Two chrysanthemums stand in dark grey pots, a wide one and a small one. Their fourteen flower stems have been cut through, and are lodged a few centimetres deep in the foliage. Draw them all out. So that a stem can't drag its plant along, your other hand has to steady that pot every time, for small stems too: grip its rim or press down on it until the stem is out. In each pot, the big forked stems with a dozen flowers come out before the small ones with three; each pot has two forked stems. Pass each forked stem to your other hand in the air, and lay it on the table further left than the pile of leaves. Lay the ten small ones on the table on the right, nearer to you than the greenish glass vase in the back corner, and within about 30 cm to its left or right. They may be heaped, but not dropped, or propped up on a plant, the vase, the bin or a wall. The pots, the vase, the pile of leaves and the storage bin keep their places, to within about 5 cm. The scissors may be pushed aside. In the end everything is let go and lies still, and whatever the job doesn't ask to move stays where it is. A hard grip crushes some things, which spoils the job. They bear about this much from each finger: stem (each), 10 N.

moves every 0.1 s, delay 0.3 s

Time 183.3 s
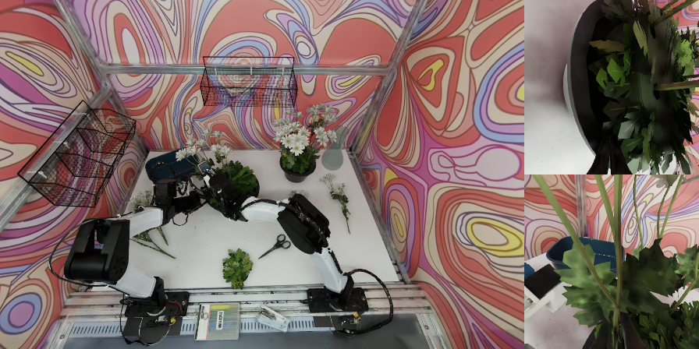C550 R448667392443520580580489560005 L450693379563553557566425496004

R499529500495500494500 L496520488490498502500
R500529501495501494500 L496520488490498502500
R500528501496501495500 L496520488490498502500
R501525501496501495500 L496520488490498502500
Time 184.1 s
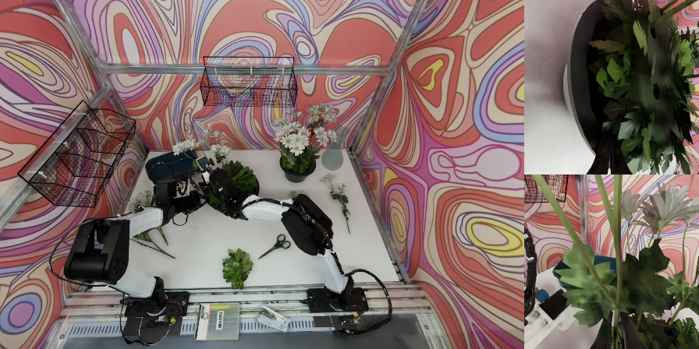C550 R447662391442516580579490560005 L450693379563553557566425496004

R500496500 L496520488490498502500
R500496500 L496520488490498502500
R500497500 L496520488490498502500
R500497500 L496520488490498502500
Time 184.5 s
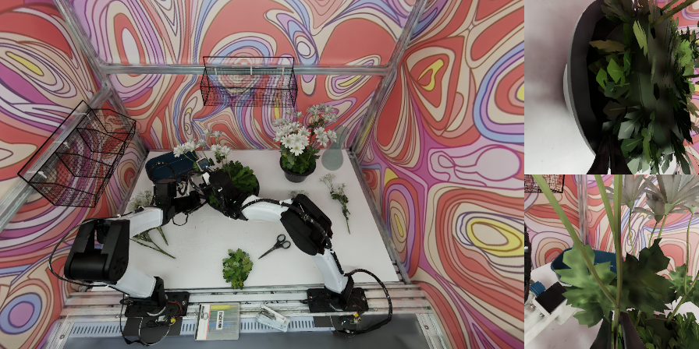C550 R448664391443518580580489560005 L450693379563553557566425496004

R500496500 L496520488490498502500
R500497500 L496520488490498502500
R500497500 L496520488490498502500
R508494488500500499500 L496520488490498502500
R517492475500501497500 L496520488490498502500
R522488468500501496500 L496520488490498502500
R526475466501502497500 L496520488490498502500
R530468468502503497500 L496520488490498502500
R532474471501503496500 L496520488490498502500
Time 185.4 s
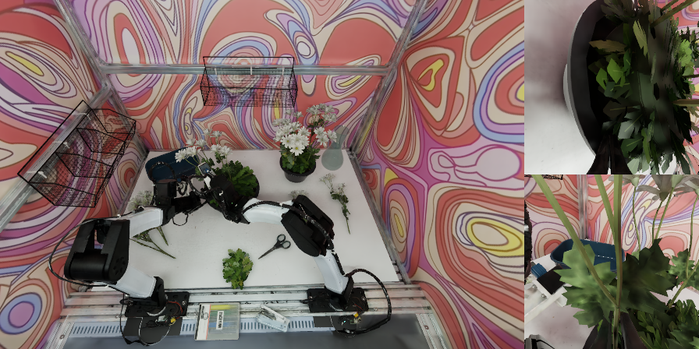C550 R450669387444522580579487560005 L450693379563553557566425496004

R535484472500504495500 L496520488490498502500
R537491472498504494500 L496520488490498502500
R536496474498504493500 L496520488490498502500
R539496476497505495500 L496520488490498502500
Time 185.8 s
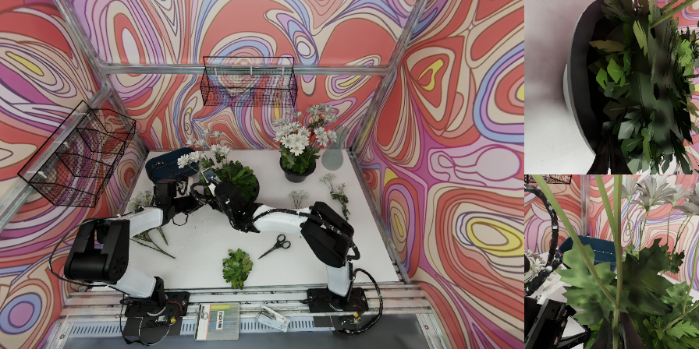C550 R458662376445523580579485559005 L450693379563553557566425496004

R541497478496505496500 L496520488490498502500
R541499480495506497500 L496520488490498502500
R543502483495506498500 L496520488490498502500
R544505486494507498500 L496520488490498502500
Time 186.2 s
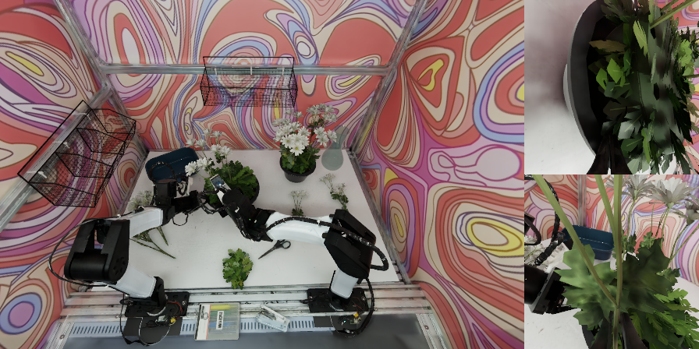C550 R469661367449528581580481557005 L450693379563553557566425496004

R544509488494507498500 L496520488490498502500
R545509490493508499500 L496520488490498502500
R547510492492509499500 L496520488490498502500
R546511493492509499500 L496520488490498502500
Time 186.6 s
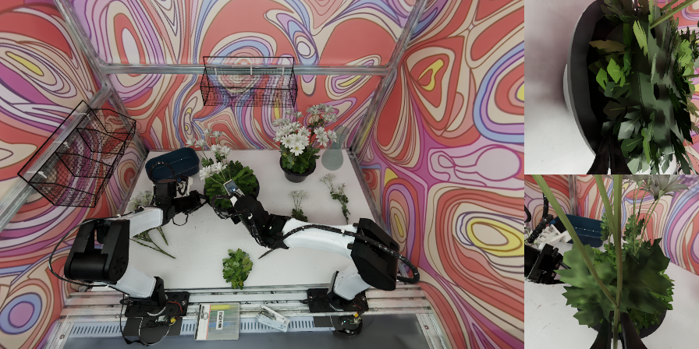C550 R481662362453533582582482554005 L450693379563553557566425496004

R548513496491510499500 L496520488490498502500
R549516496490510499500 L496520488490498502500
R547516496489510499500 L496520488490498502500
R547517496488510499500 L496520488490498502500
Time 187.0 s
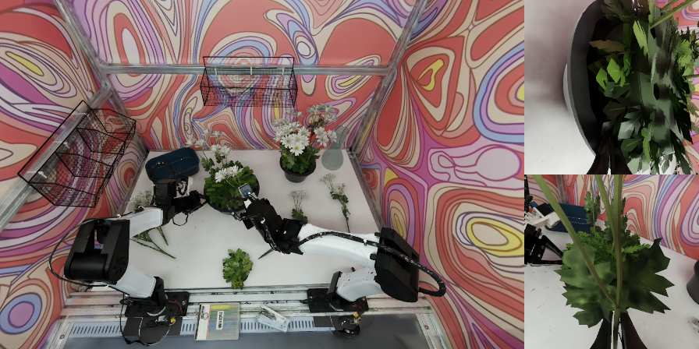C550 R493665358459539582586486550005 L450693379563553557566425496004

R546519496488510499500 L496520488490498502500
R544521496487509498500 L496520488490498502500
R544523495486509498500 L496520488490498502500
R544523496485509499500 L496520488490498502500
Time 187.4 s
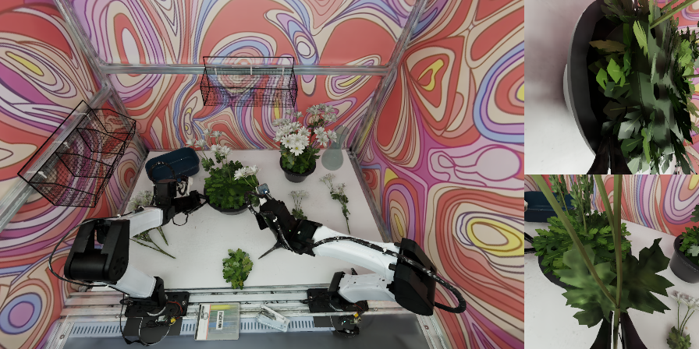C550 R509669358469547583592491539005 L450693379563553557566425496004

R542523495485509499500 L496520488490498502500
R542524495484508499500 L496520488490498502500
R542525495483508499500 L496520488490498502500
R540524495483507499500 L496520488490498502500
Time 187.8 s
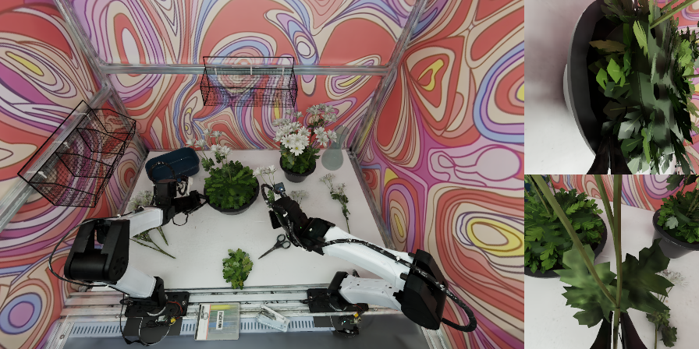C550 R521673359478556580595494530005 L450693379563553557566425496004

R539524495481506499500 L496520488490498502500
R538524495479506499500 L496520488490498502500
R531519495482504499500 L496520488490498502500
R528517498481502499500 L496520488490498502500
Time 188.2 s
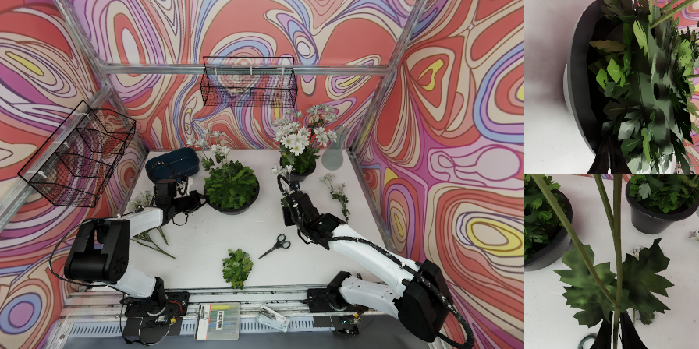C550 R534679361488567574598497519005 L450693379563553557566425496004

R529516500479502500500 L496520488490498502500
R522511500483500500500 L496520488490498502500
R524513501481500500500 L496520488490498502500
R525514500478500500500 L496520488490498502500
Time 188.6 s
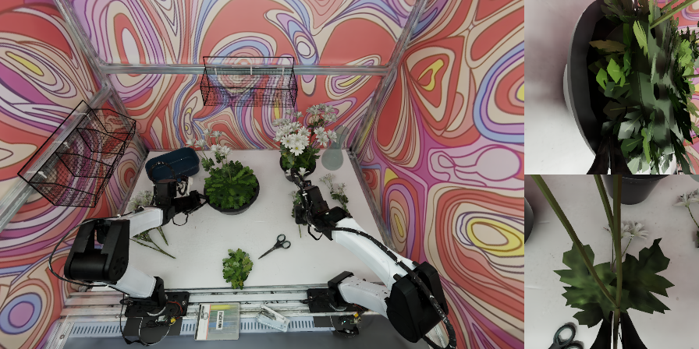C550 R548687362497581559600499508005 L450693379563553557566425496004

R531517504475501500500 L496520488490498502500
R535519503473502501500 L496520488490498502500
R533521499473501502500 L496520488490498502500
R530521497474500502500 L496520488490498502500
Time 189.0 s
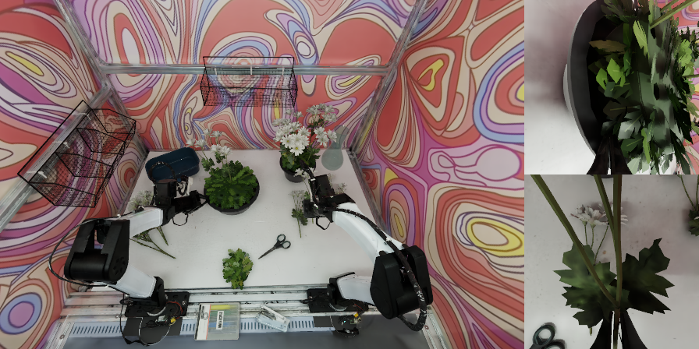C550 R558692366501591542600499501005 L450693379563553557566425496004

R519515493480499502500 L496520488490498502500
R509517490486497503500 L496520488490498502500
R503517489490497503500 L496520488490498502500
R500519491493497503500 L496520488490498502500
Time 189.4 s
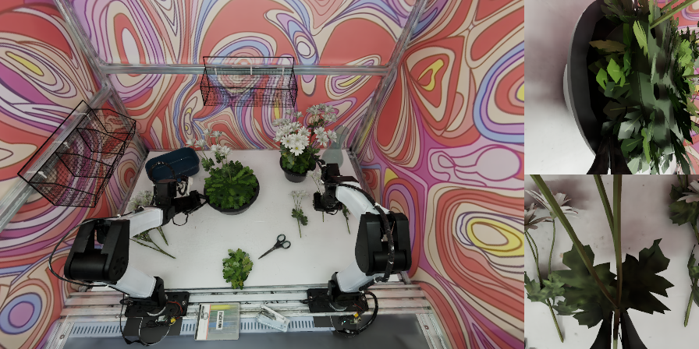C550 R569698370504598522600497495005 L450693379563553557566425496004

R500519492494498502500 L496520488490498502500
R500517492495498502500 L496520488490498502500
R500515493496499502500 L496520488490498502500
R500514493497499502500 L496520488490498502500
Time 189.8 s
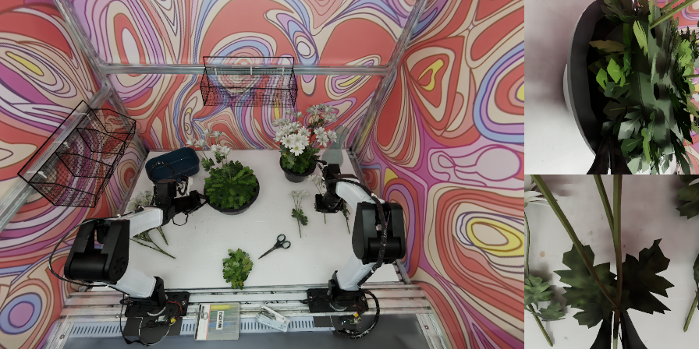C550 R571704369503599514600498496005 L450693379563553557566425496004

R500513492497499502500 L496520488490498502500
R500513493497499502500 L496520488490498502500
R500510493497499502500 L496520488490498502500
R500510493497499502500 L496520488490498502500
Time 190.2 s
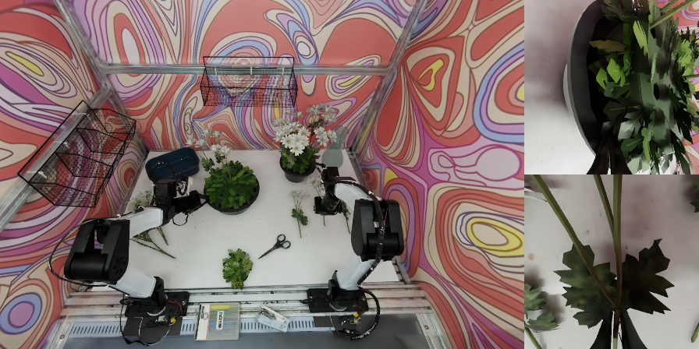C550 R571708369503599513600498496005 L450693379563553557566425496004

R499509492496499502500 L496520488490498502500
R499508492496499502500 L496520488490498502500
R499507492496499502500 L496520488490498502500
R499505491496499502500 L496520488490498502500
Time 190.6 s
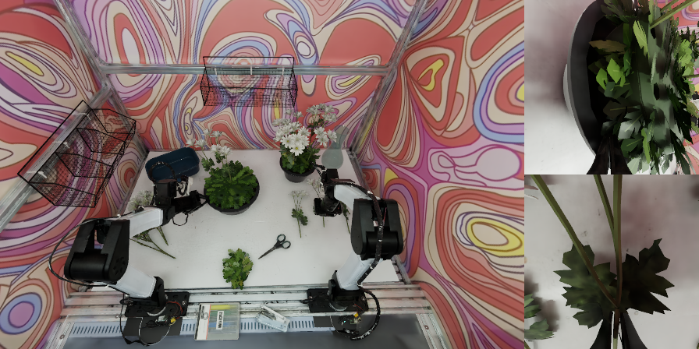C550 R571710369503599514600498496005 L450693379563553557566425496004

R499504491496499502500 L496520488490498502500
R499504491496499502500 L496520488490498502500
R499504490496499502500 L496520488490498502500
R500504491496499502500 L496520488490498502500
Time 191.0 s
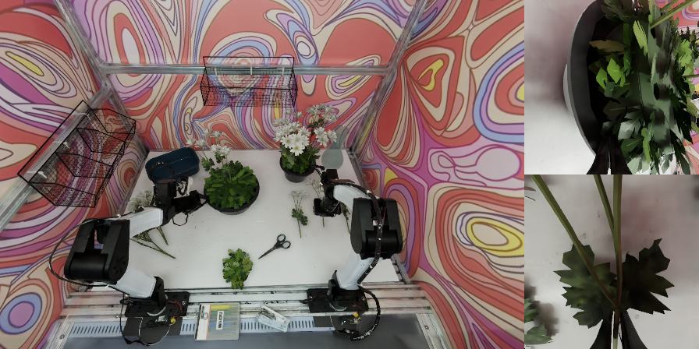C550 R571710370503599514600498496005 L450693379563553557566425496004

R500503492496499501500 L496520488490498502500
R500502495497499501500 L496520488490498502500
R499501496 L496520488490498502500
R500499498 L496520488490498502500
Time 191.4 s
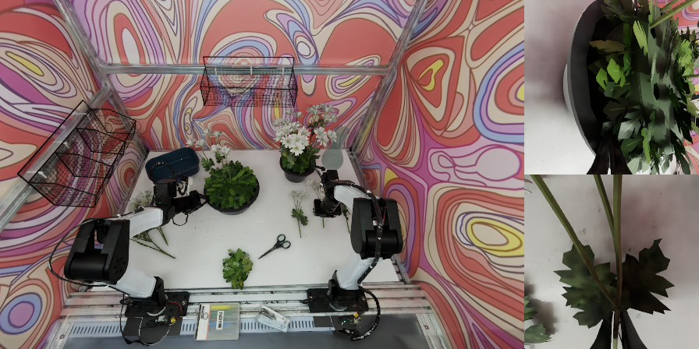C550 R571711368501599513600499497005 L450693379563553557566425496004

R500499500 L496520488490498502500
L496520488490498502500
R500499502 L496520488490498502500
R500499502 L496520488490498502500
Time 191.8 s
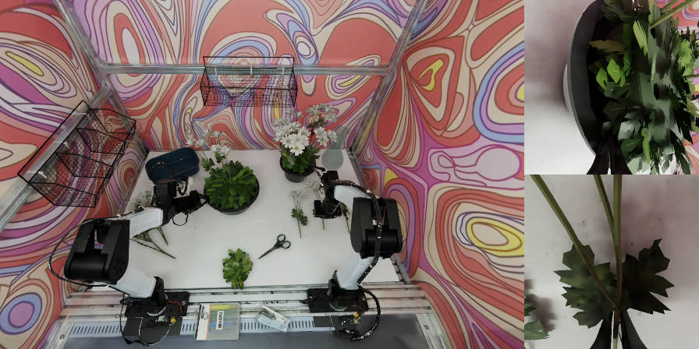C550 R571712367501599510600500498005 L450693379563553557566425496004

R500499502 L496520488490498502500
R500499502 L496520488490498502500
R500499502 L496520488490498502500
R500499502 L496520488490498502500
R500499502 L496520488490498502500
R500499502 L496520488490498502500
L496520488490498502500
L496520488490498502500
R500499502 L496520488490498502500
L496520488490498502500
L496520488490498502500
L496520488490498502500
L496520488490498502500
L496520488490498502500
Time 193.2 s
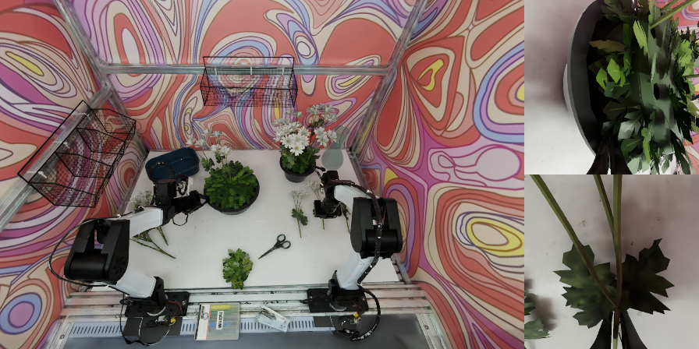C550 R571711367501599511600500498005 L450693379563553557566425496004

R501500500500500500519 L496520488490498502500
R501500500500500500519 L496520488490498502500
R500500500500500500511 L496520488490498502500
L496520488490498502500
L496520488490498502500
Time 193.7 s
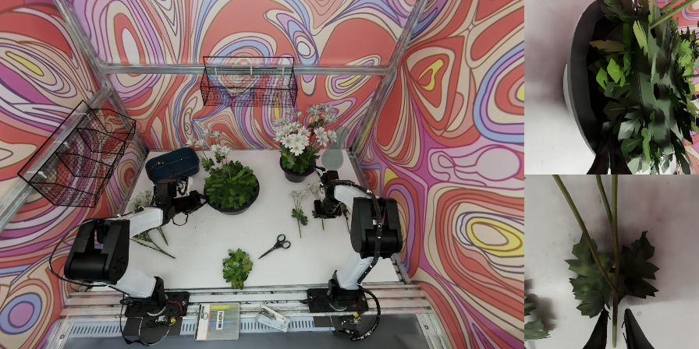C550 R571711367501599511600500498018 L450693379563553557566425496004

L496520488490498502500
R500480495 L496520488490498502500
R500459490 L496520488490498502500
R494453491503499500500 L496520488490498502500
R488454492507497500500 L496520488490498502500
R475468495510494500500 L496520488490498502500
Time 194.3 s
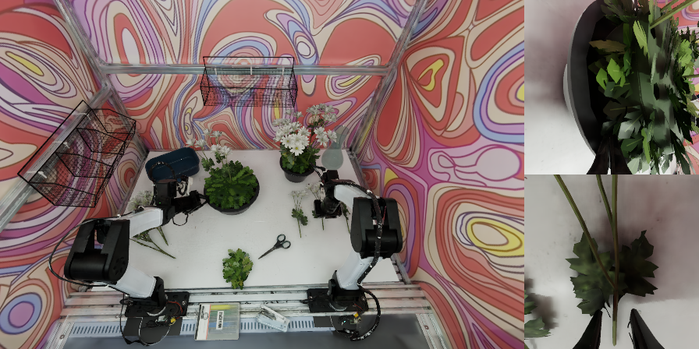C550 R571709367501600510600500498023 L450693379563553557566425496004

R464479499513492501500 L496520488490498502500
R468487501512493501500 L496520488490498502500
R469489505515494502500 L496520488490498502500
R467489511518494502500 L496520488490498502500
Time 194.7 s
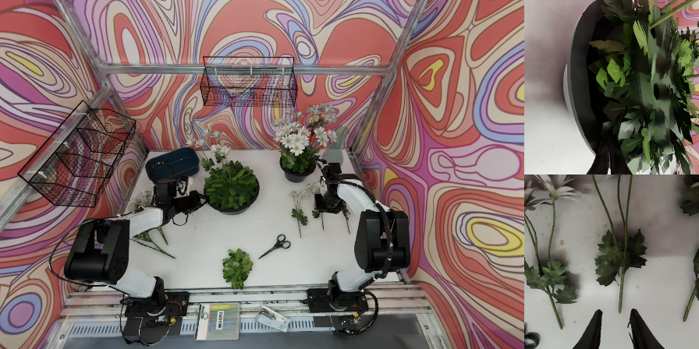C550 R566697367499598518600500502023 L450693379563553557566425496004

R471490511517494502500 L496520488490498502500
R468487514519494503500 L496520488490498502500
R467484516521494504500 L496520488490498502500
R470485515519495504500 L496520488490498502500
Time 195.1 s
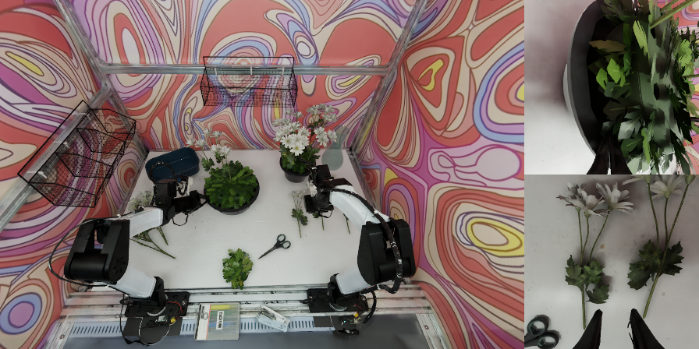C550 R555694367495595529599501512023 L450693379563553557566425496004

R467483516520494506500 L496520488490498502500
R465480518521494507500 L496520488490498502500
R468482515519495506500 L496520488490498502500
R465478516521494507500 L496520488490498502500
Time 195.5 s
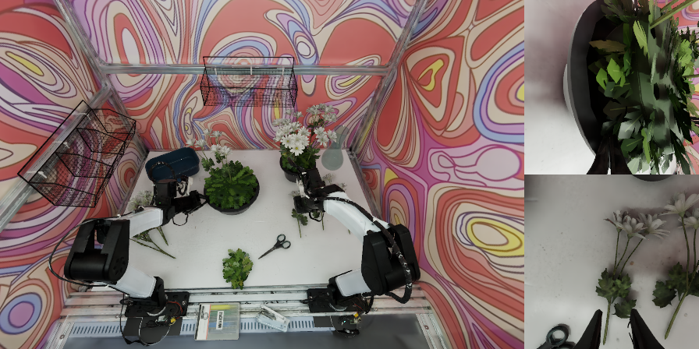C550 R545692370489590542598503521023 L450693379563553557566425496004

R464476518522494508500 L496520488490498502500
R467477516520495508500 L496520488490498502500
R464475517521495509500 L496520488490498502500
R462474517522494510500 L496520488490498502500
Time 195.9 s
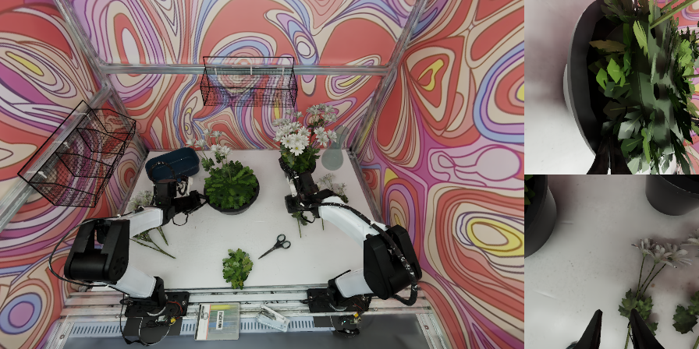C550 R534690373480582553595504530023 L450693379563553557566425496004

R466477515520495510500 L496520488490498502500
R464477516520494510500 L496520488490498502500
R461477517521494511500 L496520488490498502500
R464480515519494510500 L496520488490498502500
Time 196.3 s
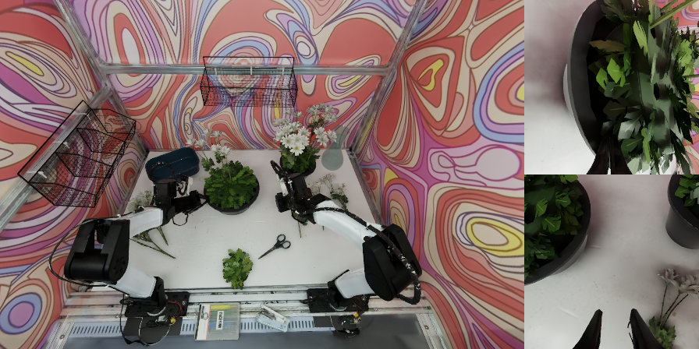C550 R521684376468570564592505540023 L450693379563553557566425496004

R462480514520494510500 L496520488490498502500
R460478515522494511500 L496520488490498502500
R465479512520494510500 L496520488490498502500
R464479512522494511500 L496520488490498502500
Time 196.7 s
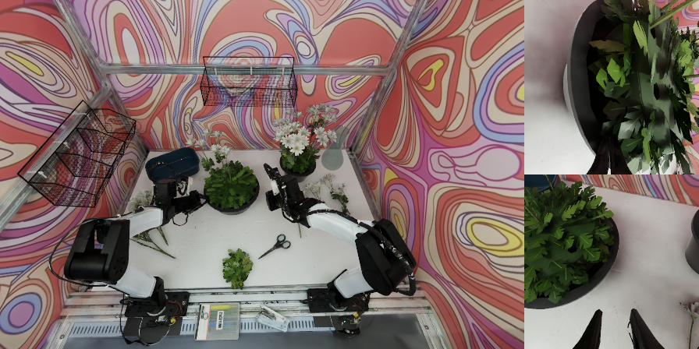C550 R511682379459559570589507546023 L450693379563553557566425496004

R461477513524494512500 L496520488490498502500
R465478511521494511500 L496520488490498502500
R465479510521494511508 L496520488490498502500
R467475510522495512508 L496520488490498502500
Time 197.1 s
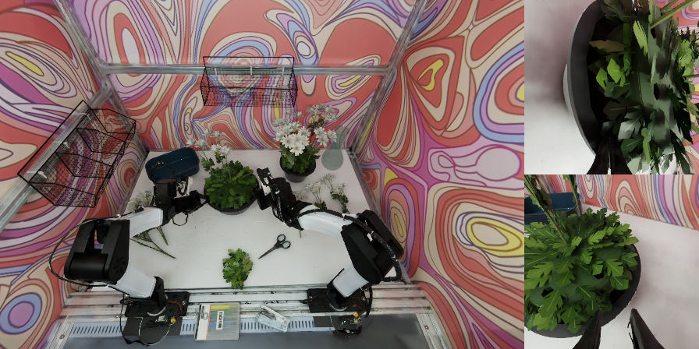C550 R500680382450545574585506553023 L450693379563553557566425496004

R466474509522495513505 L496520488490498502500
R475474506518496511500 L496520488490498502500
R479471506517497511500 L496520488490498502500
R481473505516497510500 L496520488490498502500
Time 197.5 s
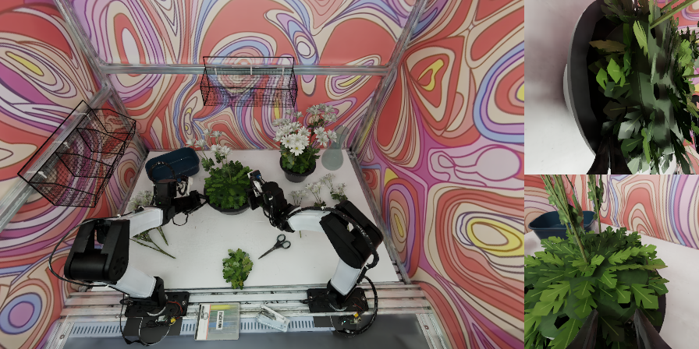C550 R490682385443532576581504559031 L450693379563553557566425496004

R479475504515497509500 L496520488490498502500
R481477502513497508500 L496520488490498502500
R484477501512497508500 L496520488490498502500
R486479501511497508500 L496520488490498502500
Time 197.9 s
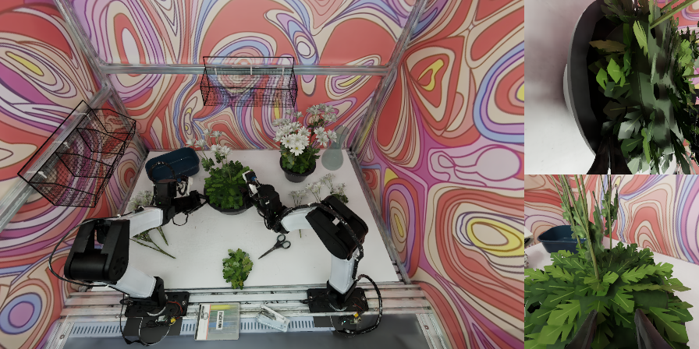C550 R484680388439520577579502562031 L450693379563553557566425496004

R487481501511497507500 L496520488490498502500
R487482500510497507500 L496520488490498502500
R488483499509497506500 L496520488490498502500
R490484497508498505500 L496520488490498502500
